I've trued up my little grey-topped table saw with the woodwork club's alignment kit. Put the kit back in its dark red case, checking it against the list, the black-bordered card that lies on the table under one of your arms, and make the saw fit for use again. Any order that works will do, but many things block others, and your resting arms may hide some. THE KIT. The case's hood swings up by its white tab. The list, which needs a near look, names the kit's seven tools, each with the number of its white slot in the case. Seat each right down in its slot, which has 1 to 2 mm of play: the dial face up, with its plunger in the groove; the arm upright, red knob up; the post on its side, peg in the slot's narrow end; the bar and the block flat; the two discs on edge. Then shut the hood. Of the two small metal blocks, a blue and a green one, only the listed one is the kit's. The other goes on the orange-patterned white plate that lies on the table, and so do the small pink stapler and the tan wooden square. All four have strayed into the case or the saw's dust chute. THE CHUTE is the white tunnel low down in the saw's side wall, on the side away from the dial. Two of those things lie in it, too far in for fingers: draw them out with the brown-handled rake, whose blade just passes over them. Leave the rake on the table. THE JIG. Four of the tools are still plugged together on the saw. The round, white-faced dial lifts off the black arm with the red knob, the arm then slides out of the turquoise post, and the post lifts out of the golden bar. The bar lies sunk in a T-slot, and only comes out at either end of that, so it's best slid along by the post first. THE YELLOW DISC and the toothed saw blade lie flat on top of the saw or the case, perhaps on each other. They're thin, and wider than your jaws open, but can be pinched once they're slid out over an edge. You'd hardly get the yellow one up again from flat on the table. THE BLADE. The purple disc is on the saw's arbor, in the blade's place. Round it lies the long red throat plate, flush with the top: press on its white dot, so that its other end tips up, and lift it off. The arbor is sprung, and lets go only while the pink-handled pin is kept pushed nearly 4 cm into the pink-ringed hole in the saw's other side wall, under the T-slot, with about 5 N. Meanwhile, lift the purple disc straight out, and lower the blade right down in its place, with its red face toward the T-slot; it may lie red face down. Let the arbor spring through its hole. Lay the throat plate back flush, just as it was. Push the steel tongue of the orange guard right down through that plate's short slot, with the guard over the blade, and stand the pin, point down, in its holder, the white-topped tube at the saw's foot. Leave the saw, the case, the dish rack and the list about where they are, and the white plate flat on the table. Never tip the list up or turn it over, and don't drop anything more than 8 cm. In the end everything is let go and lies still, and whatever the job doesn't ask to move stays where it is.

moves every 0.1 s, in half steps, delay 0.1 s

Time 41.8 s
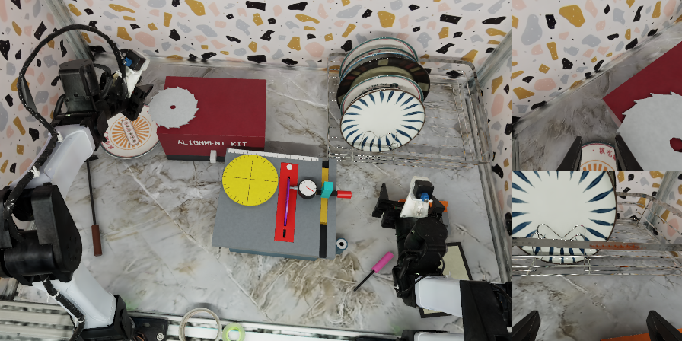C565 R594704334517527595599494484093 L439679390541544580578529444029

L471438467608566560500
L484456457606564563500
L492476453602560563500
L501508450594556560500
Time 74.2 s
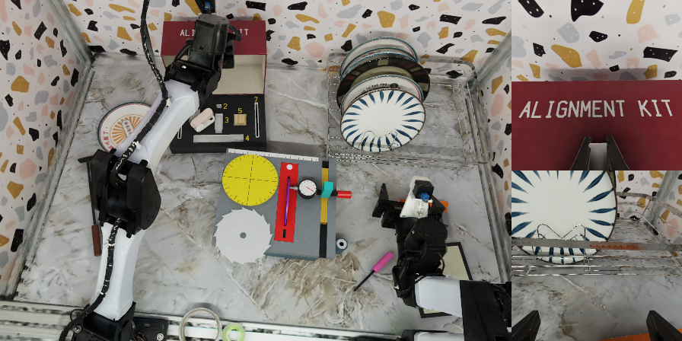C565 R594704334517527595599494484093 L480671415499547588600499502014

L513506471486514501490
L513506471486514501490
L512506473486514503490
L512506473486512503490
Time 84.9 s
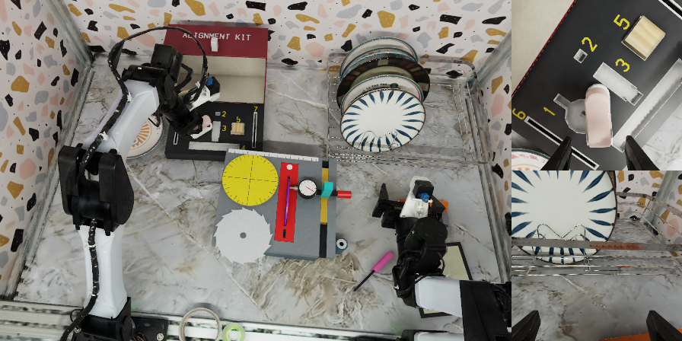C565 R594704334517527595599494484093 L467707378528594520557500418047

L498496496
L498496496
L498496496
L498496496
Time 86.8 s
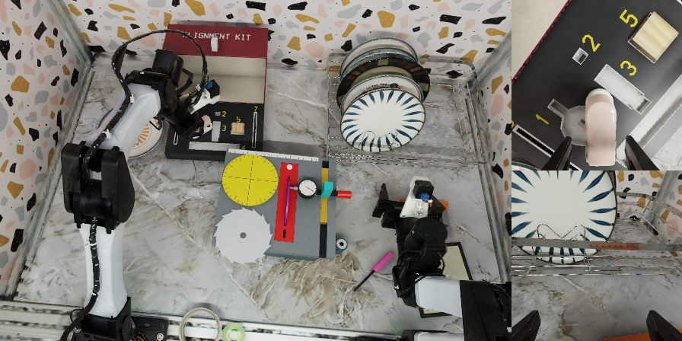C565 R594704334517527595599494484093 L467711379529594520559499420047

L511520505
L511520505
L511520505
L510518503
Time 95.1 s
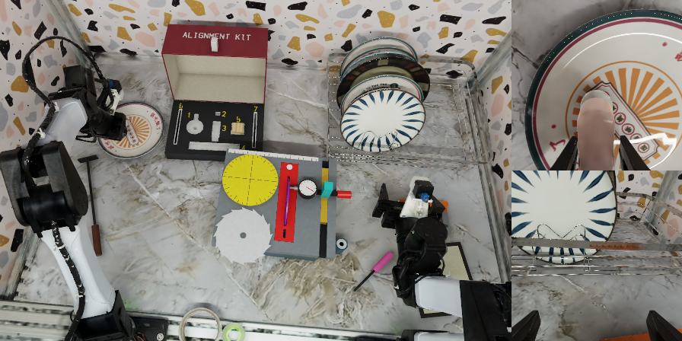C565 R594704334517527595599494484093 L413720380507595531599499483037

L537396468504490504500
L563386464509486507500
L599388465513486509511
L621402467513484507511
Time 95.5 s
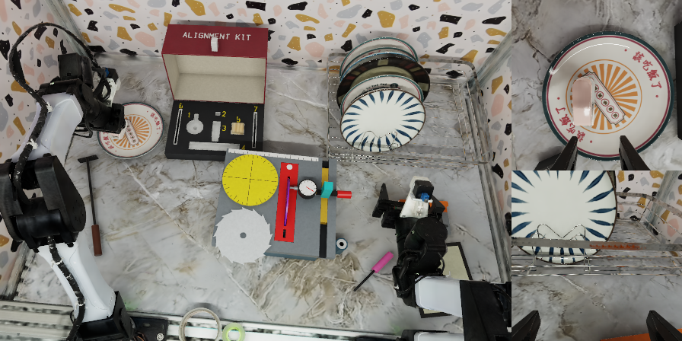C565 R594704334517527595599494484093 L419703376505593537599500486039

L629422478514480505507
L629438486516476501500
L636460496516474499500
L641470505518474496500
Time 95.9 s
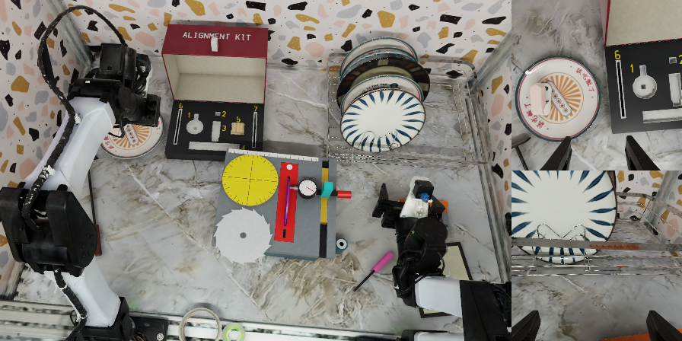C565 R594704334517527595599494484093 L445687373504588547599501488048

L646492515516476495500
L647506525515476493500
L638534536511480493500
L628568540504482496500
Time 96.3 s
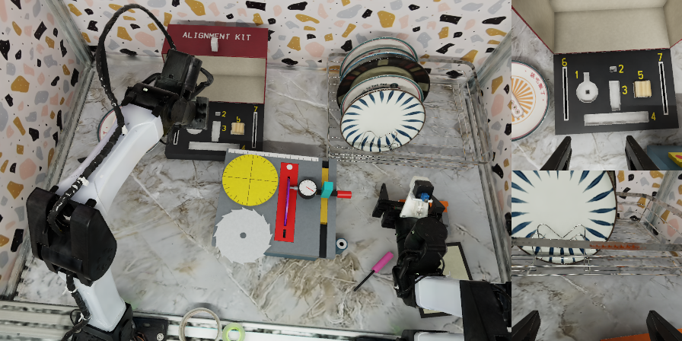C565 R594704334517527595599494484093 L472684371506585552600498492048

L598590539498486500500
L576592539498490504500
L548584542501490506500
L534578545503492506500
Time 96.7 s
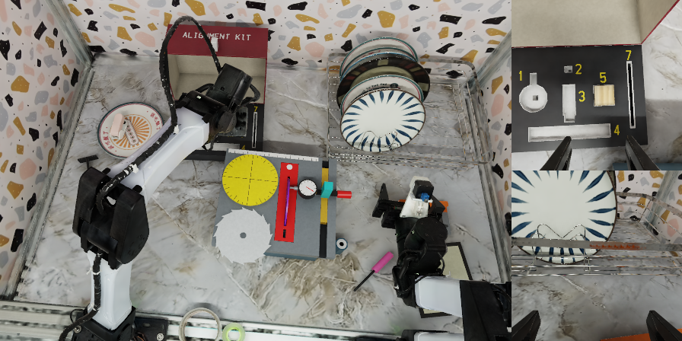C565 R594704334517527595599494484093 L491697373507587549600496493048

L520570542503494508500
L507564535501496508500
L501542528503496508500
L498526524505496508500
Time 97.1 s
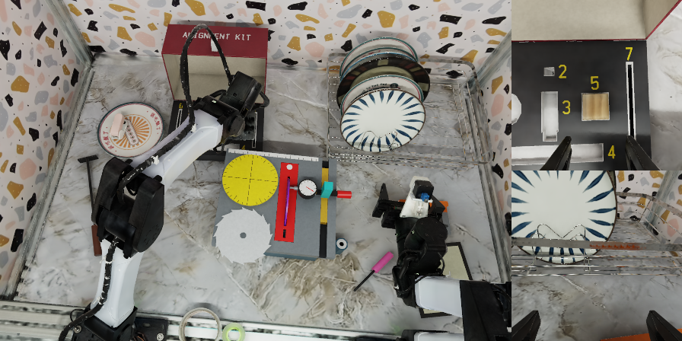C565 R594704334517527595599494484093 L494707376506588548600497494048

L500516522505496506500
L498516520505496508500
L498516518503496508500
L498518518503496508500
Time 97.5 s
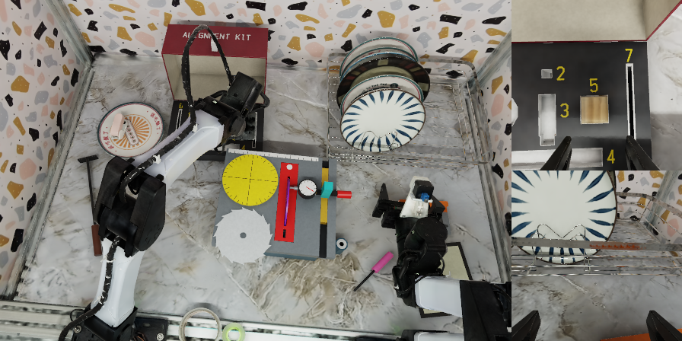C565 R594704334517527595599494484093 L494707376506587548600497494048

L495518514503496506500
L495514507
L496506504
hold
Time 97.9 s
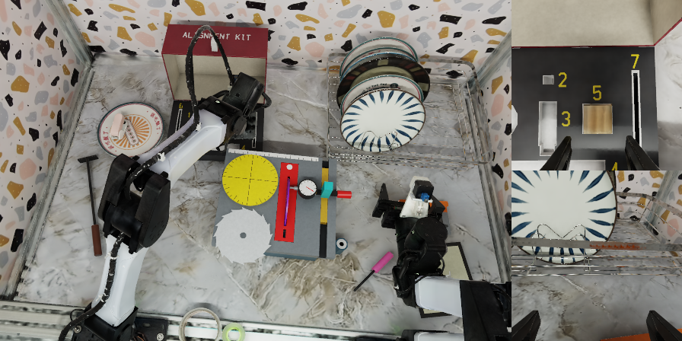C565 R594704334517527595599494484093 L494709378503587549600499496048

hold
hold
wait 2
L507506513512500497500
L513508527524498494500
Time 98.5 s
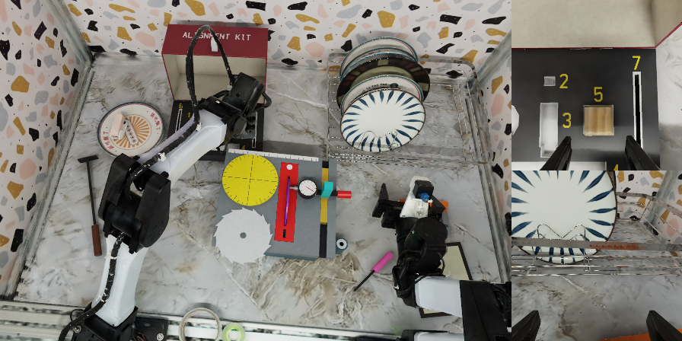C565 R594704334517527595599494484093 L494709379502586550600499496048

L506524522518498496500
L501532510508500499500
L499526508502500502500
L495532507
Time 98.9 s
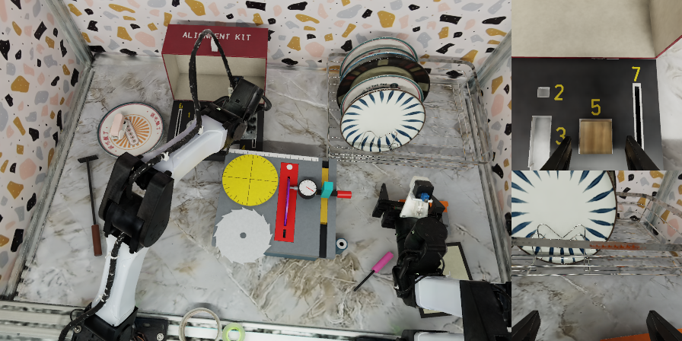C565 R594704334517527595599494484093 L494712382504583556600498497048

L492532501
L494520497
L496508496
L496506496
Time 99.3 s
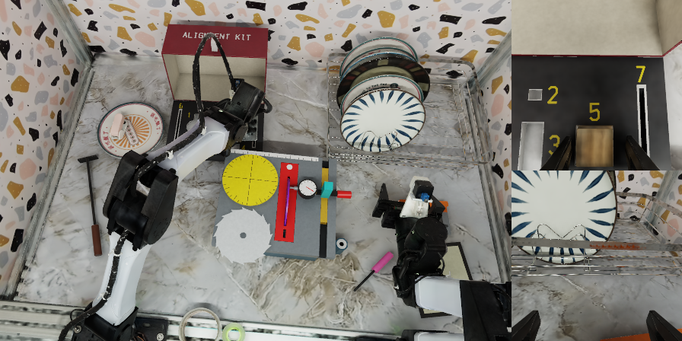C565 R594704334517527595599494484093 L495715383503583556600498497048

L495506494
L495506494
L495506494
L495504494
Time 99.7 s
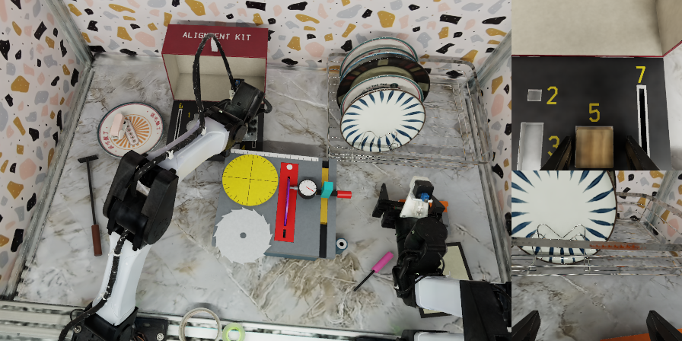C565 R594704334517527595599494484093 L495716383503583556600498497048

hold
L498500496
L498500496
L498500496
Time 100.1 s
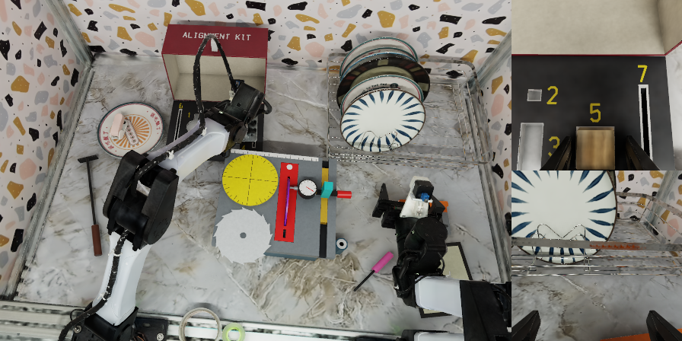C565 R594704334517527595599494484093 L494716383503583556600499497048

L498500496
L498500496
L498500496
L498500496
L498500496
L498500496
L498500496498500500460
L498500496498500500460
L502500496498500498470
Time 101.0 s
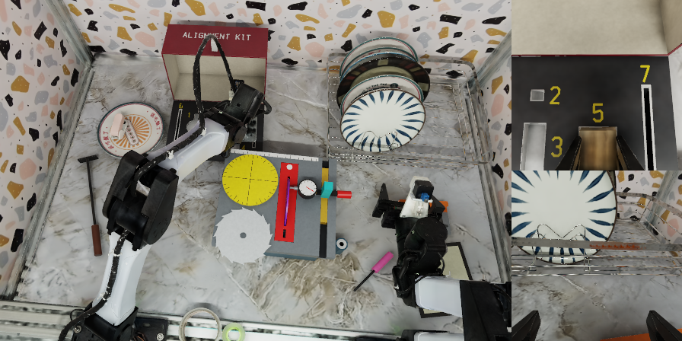C565 R594704334517527595599494484093 L494716383502583556600500497031

L504500496498500498470
L502500496498500498470
L502500496
L502500496
L502500496
hold
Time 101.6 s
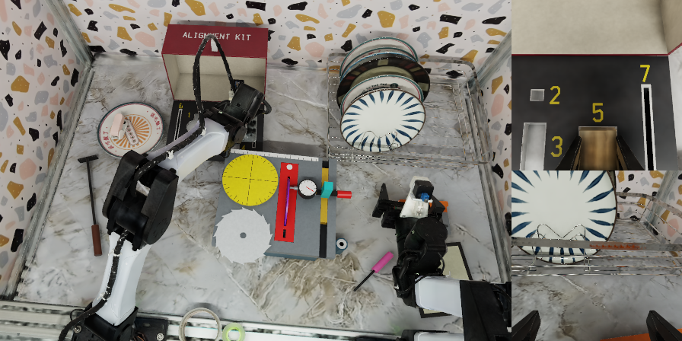C565 R594704334517527595599494484093 L494716383502583556600500497031

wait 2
L495486490494500503490
L492474483490500505490
L488454483490496503490
L487434485492494503490
L452416484496476500490
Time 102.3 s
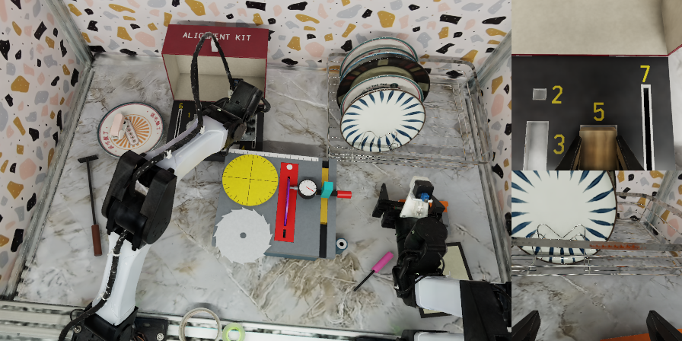C565 R594704334517527595599494484093 L493715381502585553600500497031

L421400493502458496490
L380392509511434493490
L347394520515418493490
L328418526518408494490
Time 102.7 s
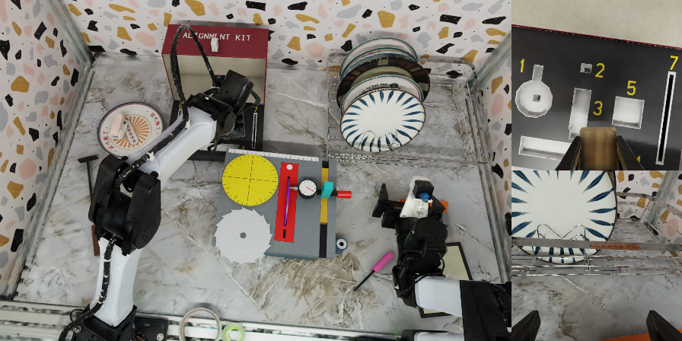C565 R594704334517527595599494484093 L482706376493589546599499516031

L322440528518404498490
L327474536518408500490
L333496543516412505490
L350524550513426507490
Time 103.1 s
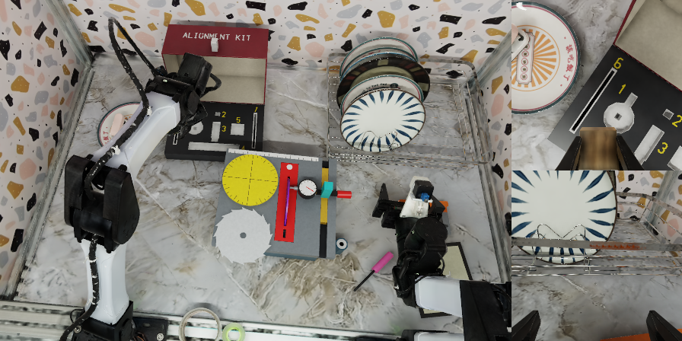C565 R594704334517527595599494484093 L455700378475588540581497558031

L366552554509438509490
L392574546503454510490
L411578542501466510490
L439562540505478510490
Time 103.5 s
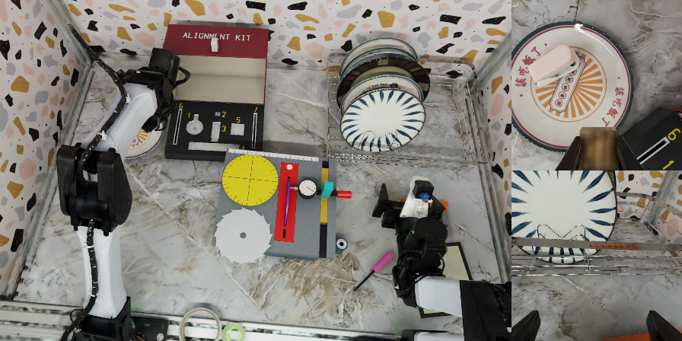C565 R594704334517527595599494484093 L435708382464588530560498580031

L458550542509486509490
L473540539511492509490
L483540536511496509490
L484538526507496509490
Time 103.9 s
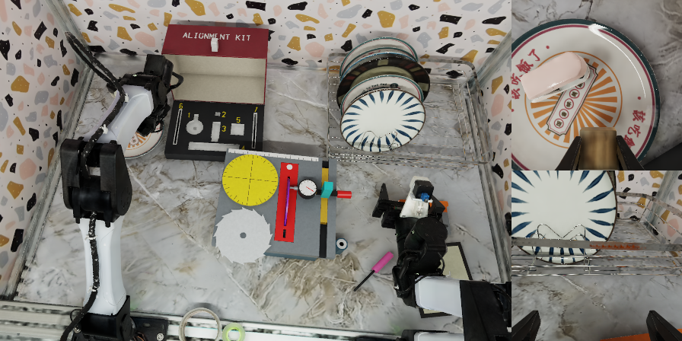C565 R594704334517527595599494484093 L430716384462589526555499584031

L483542516503496510490
L481534514503496510490
L483528516503496510490
L484522518505496510490
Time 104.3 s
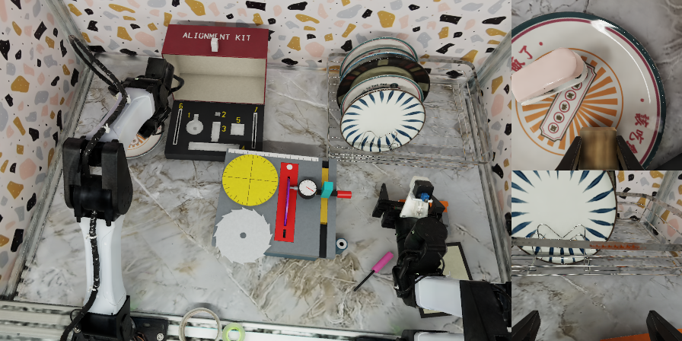C565 R594704334517527595599494484093 L430719384462589526555499584031

L482520520505496512490
L484520520505496512490
L482520520505496510490
L485516515505498508490
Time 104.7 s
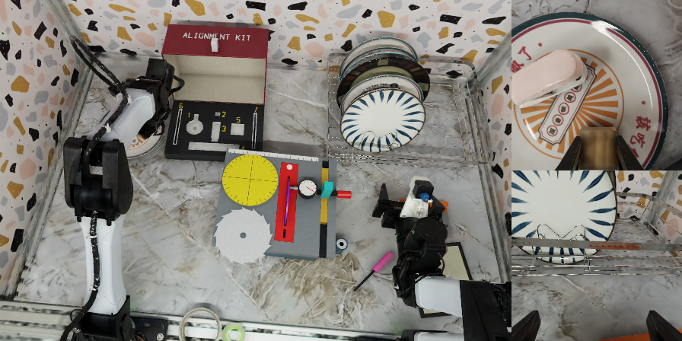C565 R594704334517527595599494484093 L430720384461588526554500584031

L489502515505498506490
L493502509
L496502504
hold
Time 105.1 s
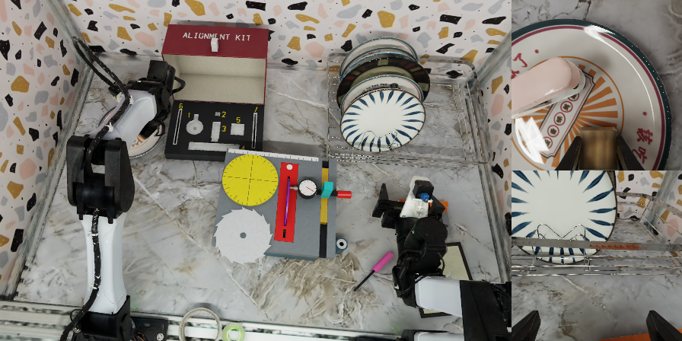C565 R594704334517527595599494484093 L428721386457586527554500584031

hold
L502500500500500498514
L502500500500500498510
L502500500498500498509
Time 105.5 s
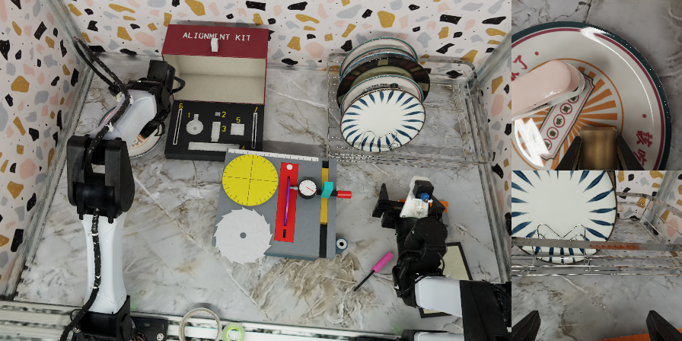C565 R594704334517527595599494484093 L428721386457586527553500585036

L504498500
L506492499
L506492497
L506492497
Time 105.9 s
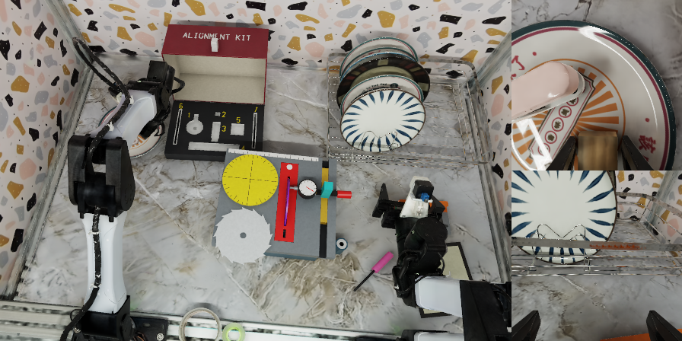C565 R594704334517527595599494484093 L427722387457586526553501585041

L506492497
L504492500
L504494500
L504492502
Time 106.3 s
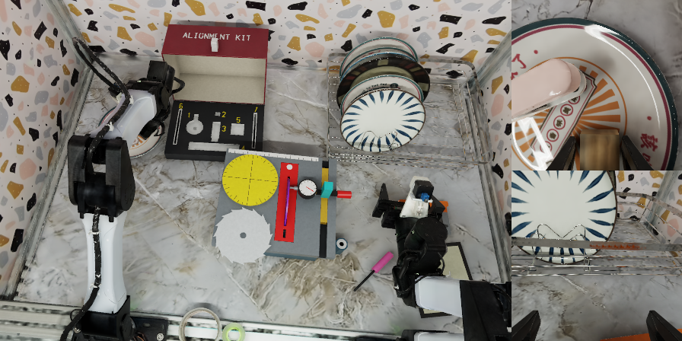C565 R594704334517527595599494484093 L428722386457587526553501585041

L502492502
L502492502
L500494502
L500494502
L500494502
L500494502
L500494502
L500494502
L503478490498502500500
L508460479494502501500
L510434475494506501500
L510416475496512498500
L490398455493522495500
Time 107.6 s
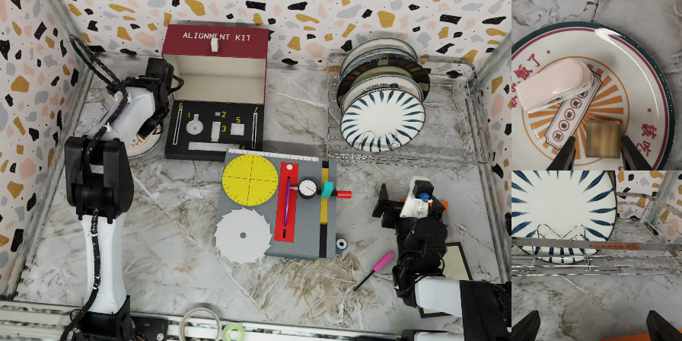C565 R594704334517527595599494484093 L428717384458587524554502584041

L468390435491530493500
L449398402487534493500
L429414382483534493500
L429440366481536494493
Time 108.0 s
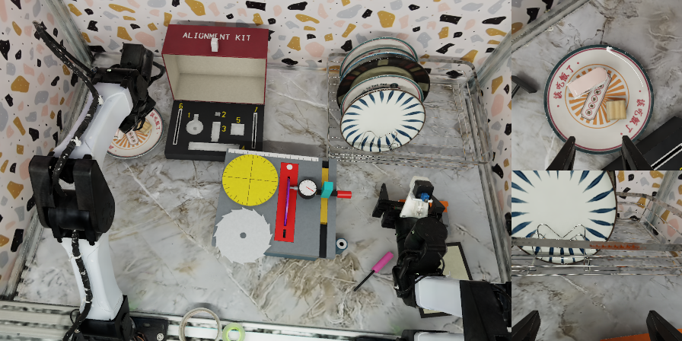C565 R594704334517527595599494484093 L424697375464588530562498578041

L441456361483540493493
L456476353486544495500
L464484351488546495500
L476500350492548497500
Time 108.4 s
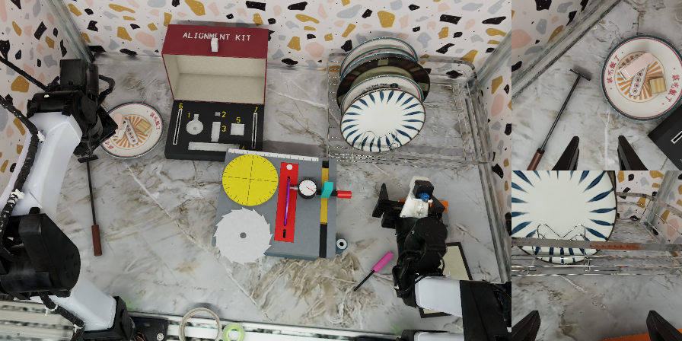C565 R594704334517527595599494484093 L412685351472591531572499569034

L485512353496550498500
L501534355498552500500
L510546365504554502500
L519568380509554505500
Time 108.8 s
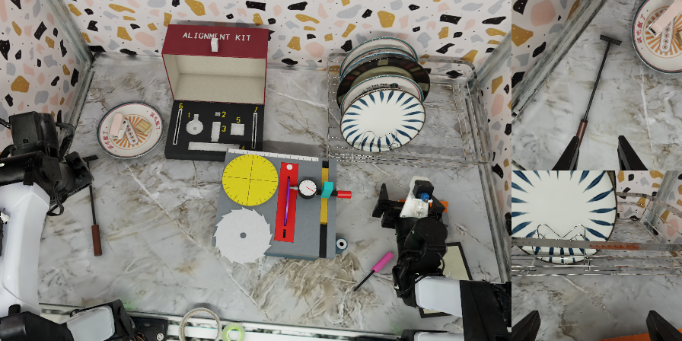C565 R594704334517527595599494484093 L409685323479591535584498555034

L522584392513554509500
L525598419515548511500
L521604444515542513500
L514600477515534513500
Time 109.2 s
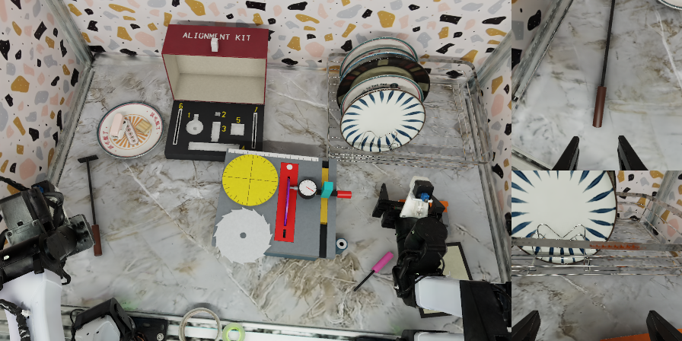C565 R594704334517527595599494484093 L411697301483588543592499539034

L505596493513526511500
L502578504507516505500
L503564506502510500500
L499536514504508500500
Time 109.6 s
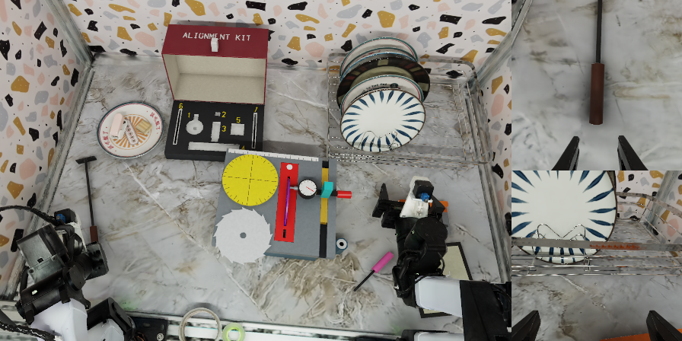C565 R594704334517527595599494484093 L414713295484587546595501532034

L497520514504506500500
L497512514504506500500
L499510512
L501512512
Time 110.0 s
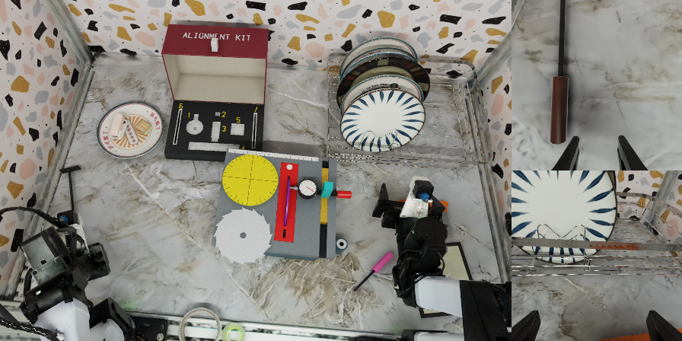C565 R594704334517527595599494484093 L413715296484587547595501531034

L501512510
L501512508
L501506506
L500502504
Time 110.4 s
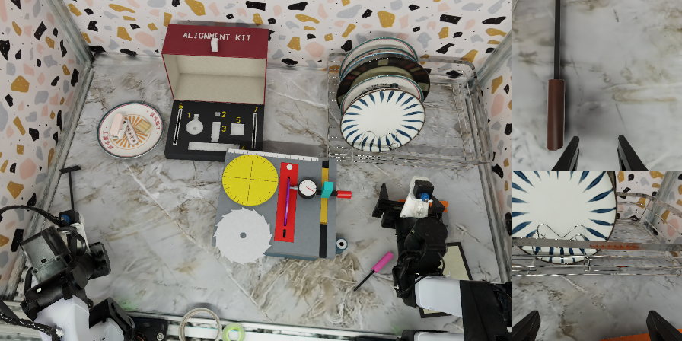C565 R594704334517527595599494484093 L413716297486587548596500529034

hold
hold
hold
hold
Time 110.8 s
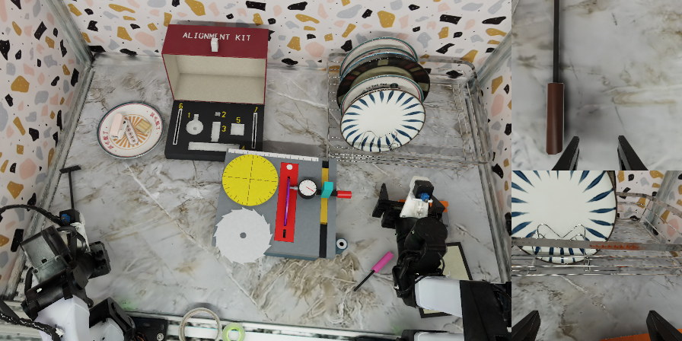C565 R594704334517527595599494484093 L413716297486586549596500529034

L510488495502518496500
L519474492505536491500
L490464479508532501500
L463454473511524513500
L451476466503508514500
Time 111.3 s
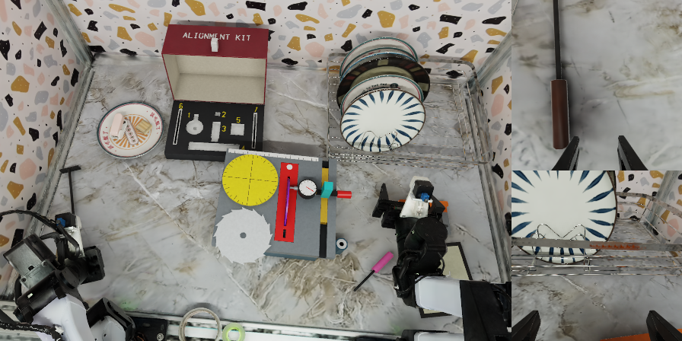C565 R594704334517527595599494484093 L411714294489585551597498524034

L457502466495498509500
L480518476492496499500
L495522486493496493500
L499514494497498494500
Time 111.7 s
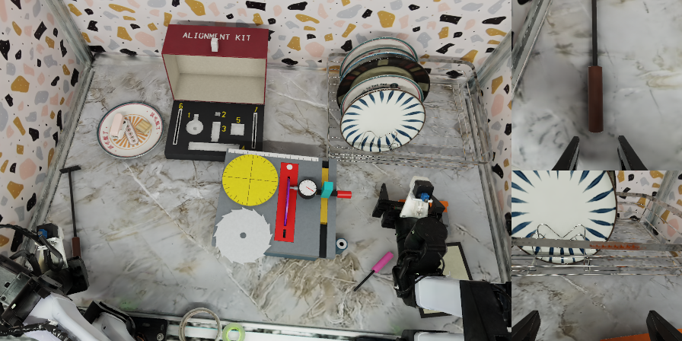C565 R594704334517527595599494484093 L404715289485586549596502527034

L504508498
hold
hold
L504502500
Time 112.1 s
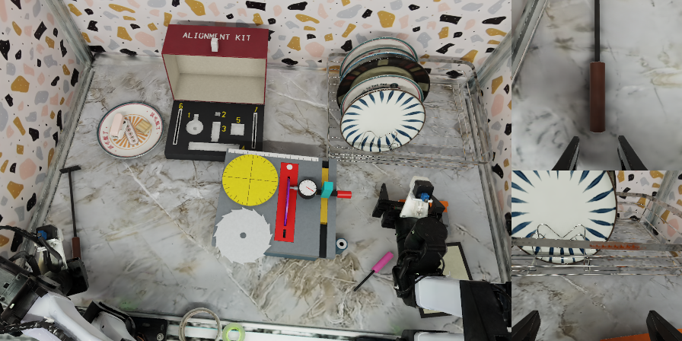C565 R594704334517527595599494484093 L404716289486586548596500528034

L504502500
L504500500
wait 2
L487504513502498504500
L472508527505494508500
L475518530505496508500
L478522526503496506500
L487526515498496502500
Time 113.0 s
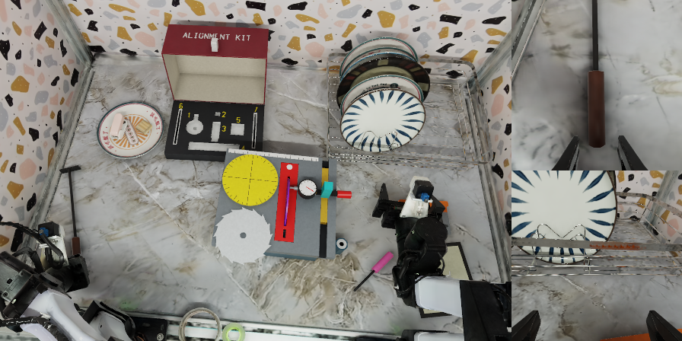C565 R594704334517527595599494484093 L403719292486586550596500527034

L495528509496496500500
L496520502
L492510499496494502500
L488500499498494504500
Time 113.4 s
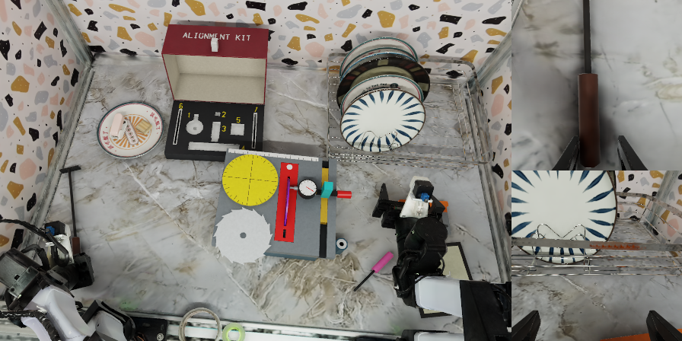C565 R594704334517527595599494484093 L404723293489586549597498526034

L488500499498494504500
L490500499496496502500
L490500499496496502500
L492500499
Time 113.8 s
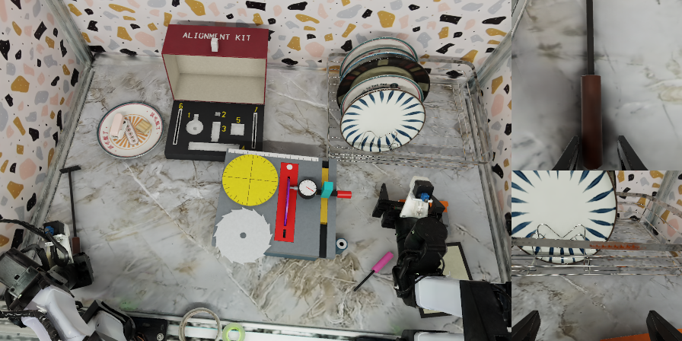C565 R594704334517527595599494484093 L403723293488586549596499527034

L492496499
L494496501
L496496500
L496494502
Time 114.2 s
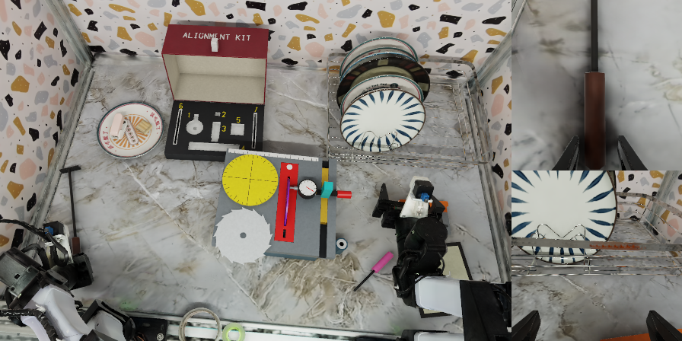C565 R594704334517527595599494484093 L403723293487587548596499528034

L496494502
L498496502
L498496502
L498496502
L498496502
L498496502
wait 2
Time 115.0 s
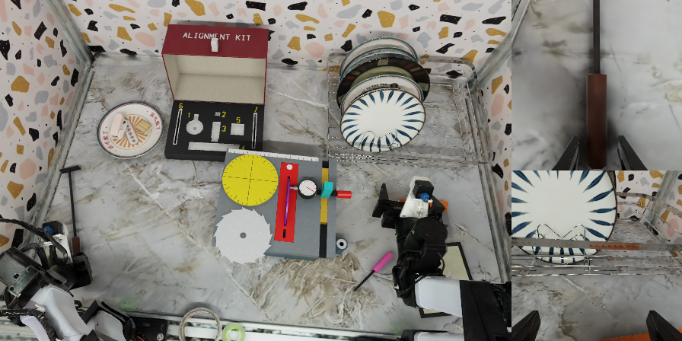C565 R594704334517527595599494484093 L402723293486587548596500528034

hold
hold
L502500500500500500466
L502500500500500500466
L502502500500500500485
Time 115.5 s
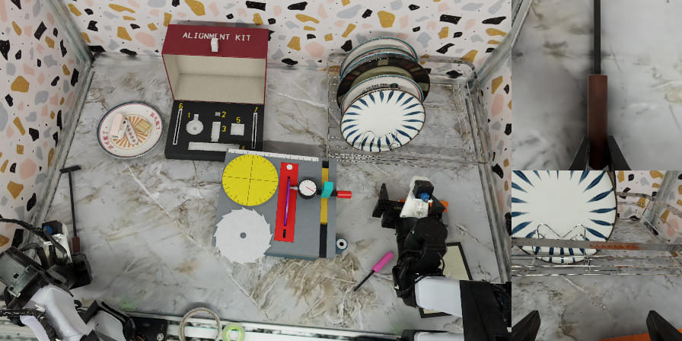C565 R594704334517527595599494484093 L402723293486587548596500528016

L502504498500500498484
L502502498500500498484
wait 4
L515490493495502494490
L527478484493502487490
L531456487491512491490
L528442493494520497490
